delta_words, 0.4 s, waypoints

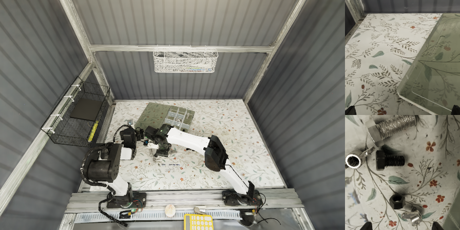R -49 805 380, -2 99 14, 17 -13 98, 58. L -265 797 523, -20 42 89, 98 9 18, 94. Camera 877, 0 77 64, 100 0 0

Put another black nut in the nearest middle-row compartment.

R right 9 down 12 near 5 tipnear 2 tipright 3 open 1 L right 0 tipaway 0
